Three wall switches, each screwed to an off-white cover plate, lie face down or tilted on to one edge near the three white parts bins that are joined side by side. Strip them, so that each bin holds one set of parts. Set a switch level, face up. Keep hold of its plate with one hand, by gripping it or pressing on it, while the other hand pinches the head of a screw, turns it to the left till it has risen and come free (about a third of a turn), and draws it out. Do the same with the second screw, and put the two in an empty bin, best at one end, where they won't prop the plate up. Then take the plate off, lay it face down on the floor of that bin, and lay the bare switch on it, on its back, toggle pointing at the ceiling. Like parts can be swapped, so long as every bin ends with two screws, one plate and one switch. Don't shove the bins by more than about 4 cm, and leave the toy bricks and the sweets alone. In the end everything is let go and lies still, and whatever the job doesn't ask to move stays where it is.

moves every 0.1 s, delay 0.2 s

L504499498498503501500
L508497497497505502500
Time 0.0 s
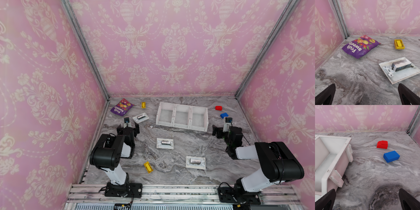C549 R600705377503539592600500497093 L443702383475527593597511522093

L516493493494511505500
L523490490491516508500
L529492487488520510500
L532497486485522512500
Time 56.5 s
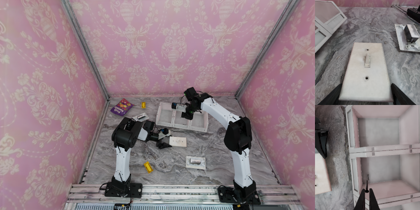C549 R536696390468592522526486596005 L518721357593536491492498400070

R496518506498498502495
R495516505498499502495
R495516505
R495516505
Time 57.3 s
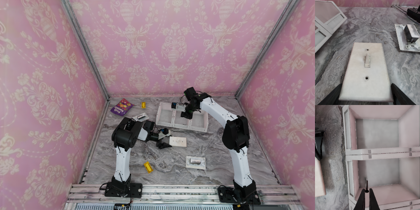C549 R535699392466592521524487596005 L518721357593536491492498400070

hold
hold
hold
hold
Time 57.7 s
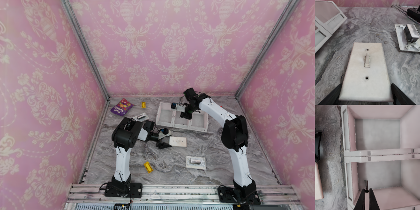C549 R535700393465591521524487596005 L518721357593536492492498400070

R500505498499500499495 L501499500
R499510497497500499495 L500498500
R497522496495500498495 L500496500501500500490
R495534495492500497495 L500495500
R493540495491500497495 L500495500
R493539495492501497495 L500496500
R493530496494501497495 L500496499
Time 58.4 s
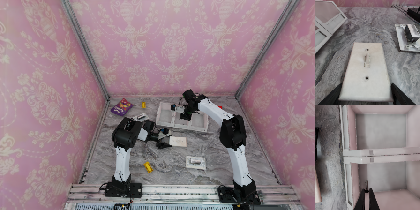C549 R535709393467593515524493597005 L518721358593536492492498400070

R492524497495500498495 L500497499
R491518497497499498495 L500495499501500499490
R493516496497499498495 L500494499
R494512494497500499495 L500490499502500499490
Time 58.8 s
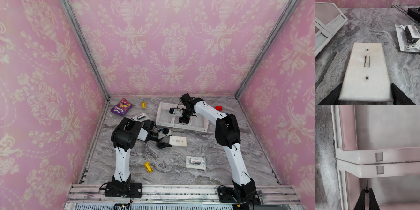C549 R534718393469595510524497597005 L518720358593536492492499400070

R495508495 L501486500504500498490
R496505496 L501480500504500498490
R496504496 L501476500503500498490
R496505495 L502468499504501497490
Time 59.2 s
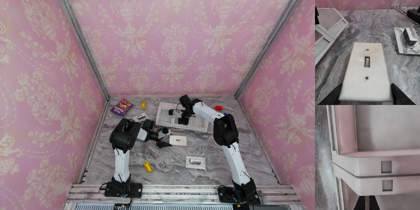C549 R533720392470595509524498597005 L518717358593535493492502400070

R496505494 L502463496504501497490
R497504495498500499514 L504459491508502494490
R498503496498500499506 L506458487511503492490
R500503497 L506472488508503493490
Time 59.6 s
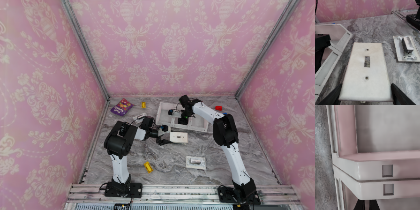C549 R532720392470595509524499597007 L519703358595532497492513401070

R502501498 L507469491511504491490
R501499499 L508464491514504488490
R501498499 L507467491512504489490
R502493500501500500500 L508460490515505488490
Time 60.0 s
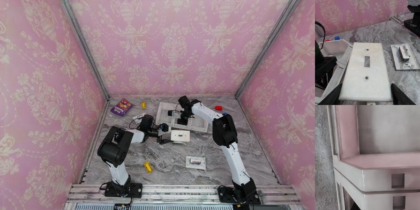C549 R532722391470595508524500597011 L520696355596527498491523403070

R503487500 L509456490517505487490
R503487501 L507464491514504489490
R504472501505500502500 L508460489515505488490
R506458502507501503500 L508456488517505487490
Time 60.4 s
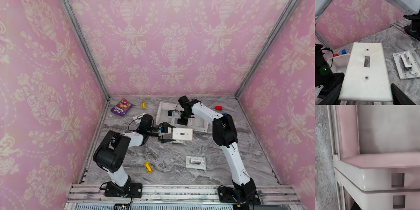C549 R532721391470595507524500597011 L522684351599516498492540409070

R510442497508501503500 L509450486520505485490
R512430493508501503500 L509445484522506484490
R523439486506500502500 L508448486521505485490
R534456481503500501500 L507453488519504487490
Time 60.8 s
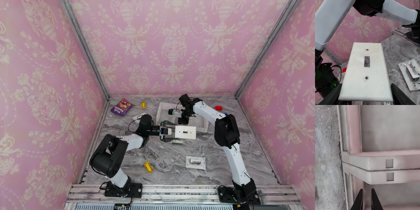C549 R533711390469594511524497597011 L525671348600504496494557418070

R540472479 L506458490517504488490
R540476478500501502500 L506457491517503488490
R535472476500501505500 L507453492518503487490
R527470477501500507500 L507455492517503488490
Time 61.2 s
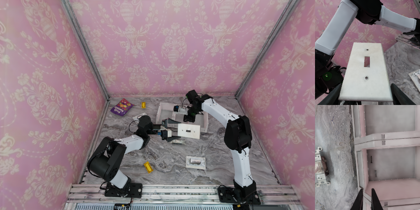C549 R543702384469594511527497596011 L527661344600495492498570429070

R517457473500502513500 L507450491519503487490
R510450467497505517500 L507448490520503486490
R506449463495506519500 L506455491517502488490
R503449463494507520500 L504464494513501490490
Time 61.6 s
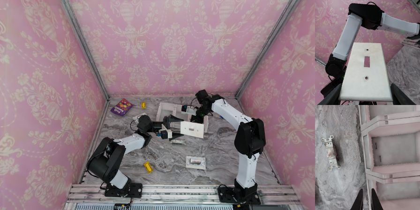C549 R550693377461592510530502595011 L529649340598486485503582443070

R502457467493507518500 L502474497509500492490
R502461467492507518540 L502481500523496491490
R502461466491507518540 L502486502537492490490
R502462467492507518540 L502489503544490489490
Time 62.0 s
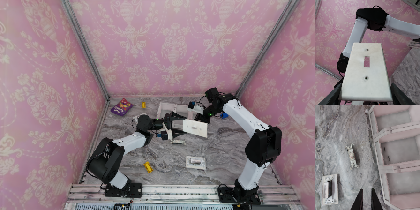C549 R551680369448585509535512593020 L530642338597481482508588452070

R502459467492507518540 L502491503550488488490
R502458465492508519533 L502492503555487488490
R502461467492507518513 L502492504553487488490
R502460466492507518500 L502492504555487488490
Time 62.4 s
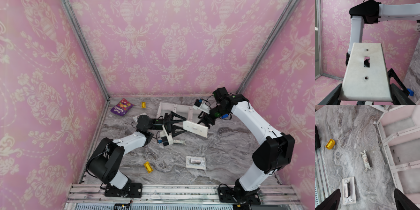C549 R552670361436577507539525588085 L530641338596481481518598491070

R501459466492507519500 L502492504557486487490
R502462467492507518500 L502492504554487488490
R502461466492507518500 L502493504539490491490
R502459466492507518500 L502493504524494494490
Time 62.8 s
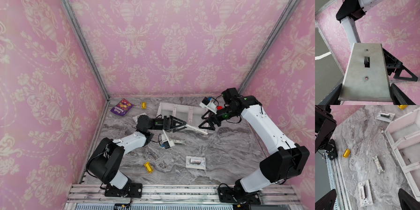C549 R553658351424564508541539582092 L530642338596481481526583549070

R502462468493507518500 L502493504512496496490
R502465470493506517500 L502493504506498497490
R501469473493505515500 L502493504504498498490
R501473477494505513500 L502493504502499498490
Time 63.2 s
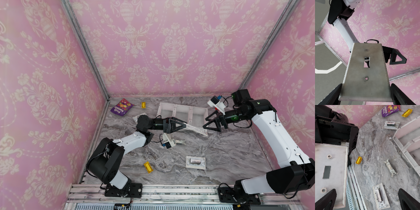C549 R554648344416554510541549577092 L530642338596481482527572564070

R501478480495504512500 L502494504
R501481482496503510500 L502497503
R501485486498502508500 L501500503
R501488488498502506500 L501501503
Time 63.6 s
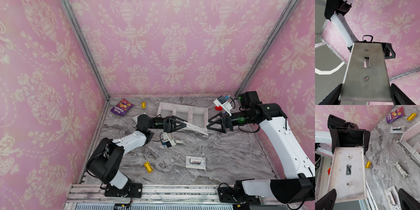C549 R554640339411545511539559571092 L530640338596480481528569567070

R502489489499502506500 L501501503
R502489489500502506500 L501501503
R502489489500502506500 L501501502
R502489489500502505500
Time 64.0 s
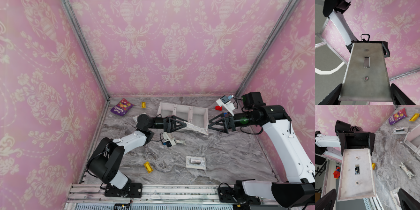C549 R554637336409540512537563568092 L530640339596480481528569567070

R501490491501501505500
R501493493502501504500
R501495495502500503500
R502496496503500502500
